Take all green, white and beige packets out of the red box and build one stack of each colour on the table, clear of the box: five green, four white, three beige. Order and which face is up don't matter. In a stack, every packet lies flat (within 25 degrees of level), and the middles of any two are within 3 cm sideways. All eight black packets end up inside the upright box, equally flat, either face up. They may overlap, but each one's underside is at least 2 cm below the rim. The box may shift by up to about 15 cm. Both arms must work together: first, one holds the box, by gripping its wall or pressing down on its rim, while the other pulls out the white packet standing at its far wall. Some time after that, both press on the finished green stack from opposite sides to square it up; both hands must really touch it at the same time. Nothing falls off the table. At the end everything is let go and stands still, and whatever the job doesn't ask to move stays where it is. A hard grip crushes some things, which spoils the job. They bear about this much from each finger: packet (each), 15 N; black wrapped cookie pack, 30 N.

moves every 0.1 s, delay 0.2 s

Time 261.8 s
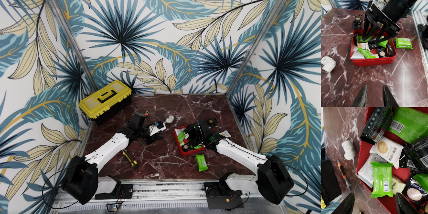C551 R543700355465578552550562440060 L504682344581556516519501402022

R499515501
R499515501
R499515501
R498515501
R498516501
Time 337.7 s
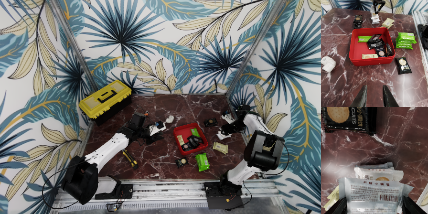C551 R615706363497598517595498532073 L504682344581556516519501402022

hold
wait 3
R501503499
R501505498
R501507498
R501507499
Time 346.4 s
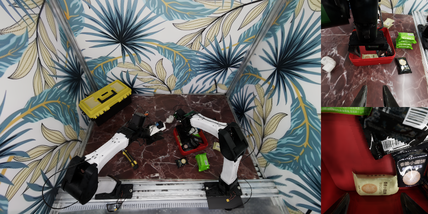C551 R536714356491600496526499403075 L504682344581556516519501402022

R497508505
R497508505502501502500
R497507505502501502500
R496505508
R495502511503500502500
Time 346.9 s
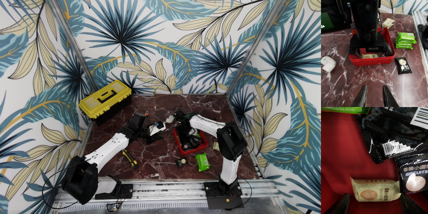C551 R536717356491600496526499403075 L504682344581556516519501402022

R495500511503500502500
R494498514503500502500
R494497517503501502500
R494498516503501502500
R497497512503501502500
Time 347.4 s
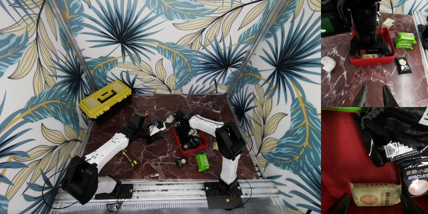C551 R536719356491600496526498403075 L504682344581556516519501402022

R498496509503501502500
R499495507503501502500
R499495505503500502500
R500498505503500502500
R500501505503500502500
R500503505503501502500
R499503506503501502500
R499502506503501502500
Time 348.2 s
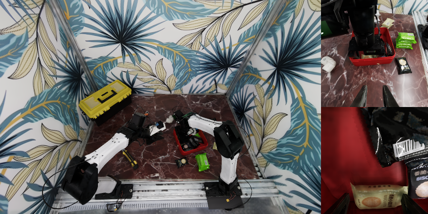C551 R535720357491600496526498403075 L504682344581556516519501402022

R499501507503500502500
R499501507503500502500
R498500507503501502500
R498500506502501502495
R498500506502501502495
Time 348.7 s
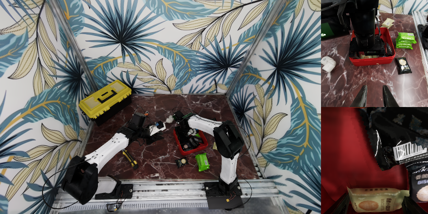C551 R535721357491600496526499403075 L504682344581556516519501402022

R498500506502500502495
R499500506502500502495
R499500504502500502495
R499500503501500501495
R498500502
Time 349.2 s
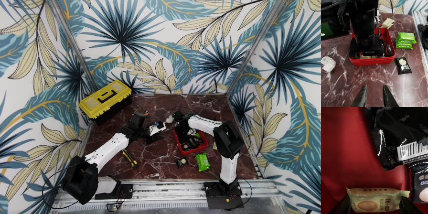C551 R535721358491600497526500403067 L504682344581556516519501402022

R498499502
R498499502
R499500502
R499500501
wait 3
R502491502500500501495
R504481503500500501508
R504459503
R504437503
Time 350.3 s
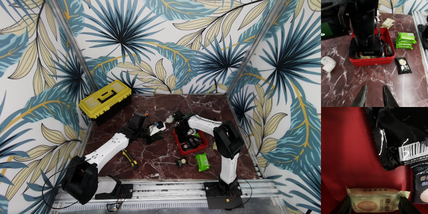C551 R535721358490599498526500403064 L504682344581556516519501402022

R513431495500493500500
R526434486498487499500
R542457477496484497500
R549476474494482496500
R551489472494480496500
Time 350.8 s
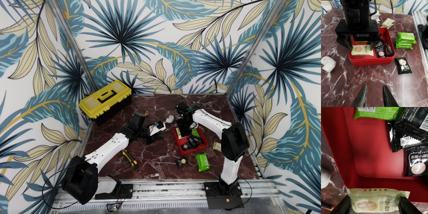C551 R535705363487599502529506405064 L504682344581556516519501402022

R536493475495484497500
R534493477496483498500
R536491479497482499500
R542491477497481499500
R534491480498485499500
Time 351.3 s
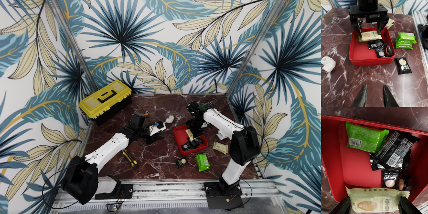C551 R551701358490599497545501411064 L504682344581556516519501402022

R532491480498484499500
R535492479498482499500
R542493477497480499500
R533492480497485499500
R531492479497483499500
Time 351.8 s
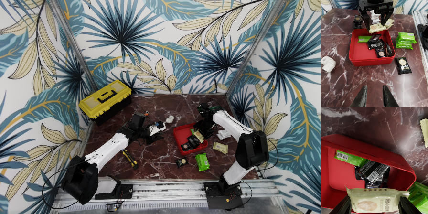C551 R567701354492599494561500421064 L504682344581556516519501402022

R534493478497482499500
R542494475497480499500
R533492479497485499500
R531492479498483498500
R533493479497481498500
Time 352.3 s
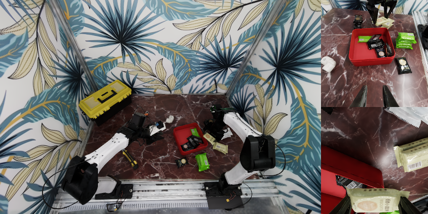C551 R582702350492599492572500431064 L504682344581556516519501402022

R541494476497480498500
R533493479497484498500
R525499480497482498500
R519504482497481499500
R518508483497482499500
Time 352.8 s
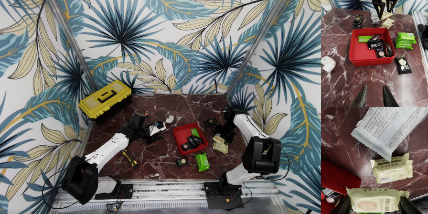C551 R595702347494599491581499442064 L504682344581556516519501402022

R519506487499485499500
R512502491499488499500
R506503494500492499500
R502505495499494499500
R501507494499496499500
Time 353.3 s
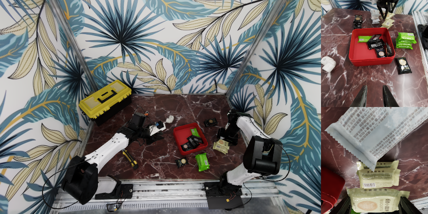C551 R602706343497599488591498458064 L504682344581556516519501402022

R501507494499497499500
R501507495
R501507495
R501506495
R501504494497499499500
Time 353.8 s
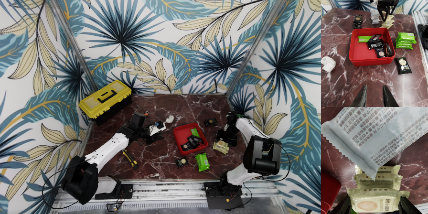C551 R602709343497599489592498461064 L504682344581556516519501402022

R501502494497499499500
R501500494497499500500
R500499494
R500499493497499500500
R500499493
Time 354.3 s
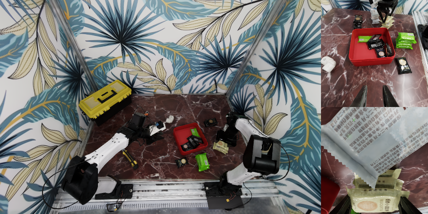C551 R602711344498599489592498462064 L504682344581556516519501402022

R500498493
R500498494
R499499494
R500499496
R500499498
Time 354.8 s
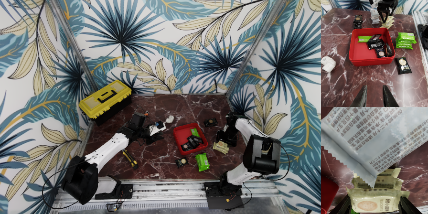C551 R603711343498599488593497463064 L504682344581556516519501402022

hold
hold
hold
hold
R500501501
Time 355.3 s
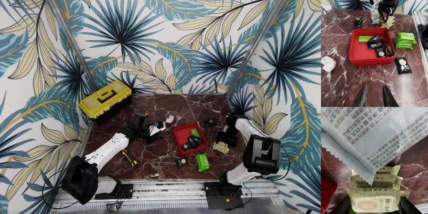C551 R602711342498599486593497463064 L504682344581556516519501402022

R500504501502500499500
R500506501
R500507502503500499500
R501504506504500499500
R501502507504500499500
R501501507504500499514
R501501507504500499513
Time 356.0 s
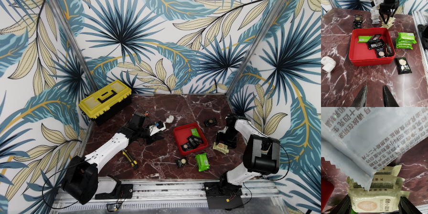C551 R602713340498599485593496463064 L504682344581556516519501402022

R501501506504500499507
R501500505503500499500
R500499504503500499500
R500498504
R499485503502498499500
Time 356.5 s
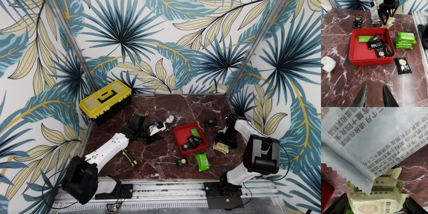C551 R603713341499599487593497463077 L504682344581556516519501402022

R499472502502497499500
R488465508504491497500
R476463515507485495500
R464475518506482495500
R461486518505483495500
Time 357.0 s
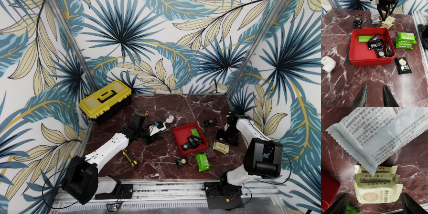C551 R602706344502600494594496466077 L504682344581556516519501402022

R464493520504486495500
R465495523505488495495
R465496529506489495495
R464498531507489495495
R463498531508489494495
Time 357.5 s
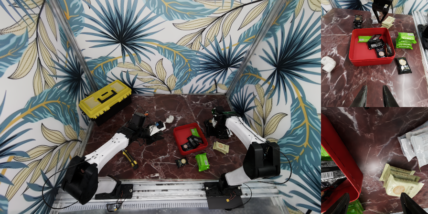C551 R586701350508600503599493491074 L504682344581556516519501402022

R465498530508489495495
R469498528507491495495
R475499525506493496495
R480502521506494496495
R484505517505494497495
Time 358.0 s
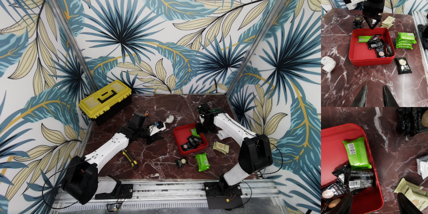C551 R573701358512599512599488506066 L504682344581556516519501402022

R486506515505494497495
R487507514504494497495
R488508513503494497495
R489508511502495498495
R490508511502495498500
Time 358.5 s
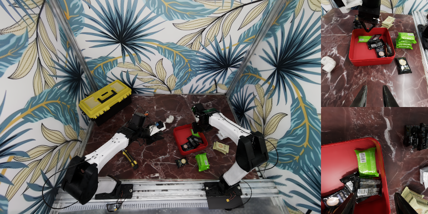C551 R567702363514597519598484513056 L504682344581556516519501402022

R489508510502495498500
R490507509502495498500
R492506507501496498500
R495505506501497498500
R496505504
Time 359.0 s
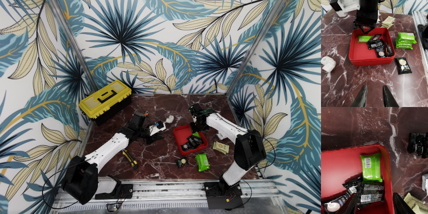C551 R564703365514597522597482517052 L504682344581556516519501402022

R496506504
R496506503
R497505502
R498502502
hold
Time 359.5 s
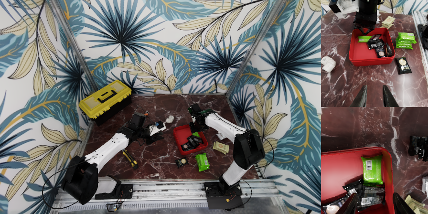C551 R564704365515596522596481519052 L504682344581556516519501402022

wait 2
R499502501
R499505501
R499506501
R499508499
R499511498
R500512496498501500500
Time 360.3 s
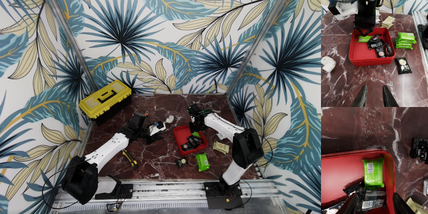C551 R563705367515596524596480519052 L504682344581556516519501402022

R500513496
R501513496
R501512496
R500512496
R500513496
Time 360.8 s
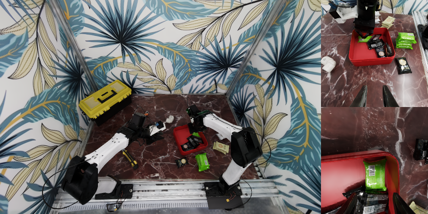C551 R562708367515596523596480520052 L504682344581556516519501402022

R500512496498501499500
R500513495
R500513496
R500511496
R502512496
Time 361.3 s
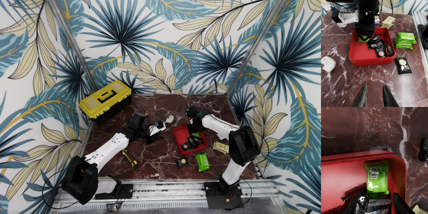C551 R562711367515596523596480521052 L504682344581556516519501402022

R502512496
R503512496
R505512496499503500500
R507511497
R508510497
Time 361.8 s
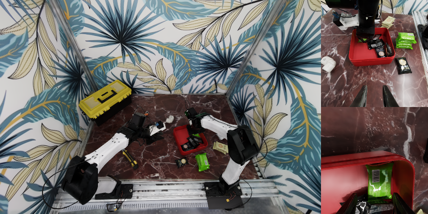C551 R562714367516596523596480521052 L504682344581556516519501402022

R507511497
R506512497
R506512497
R505512497498502502500
R503512496497502505500
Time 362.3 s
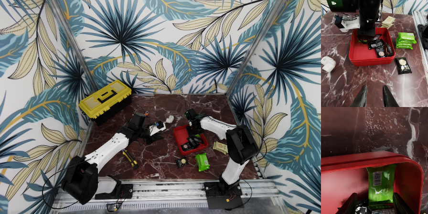C551 R562717367515596523596480521052 L504682344581556516519501402022

R503510496497502505500
R499510495496502509500
R495509494496501513500
R496508494496501512500
R496506494496500509500
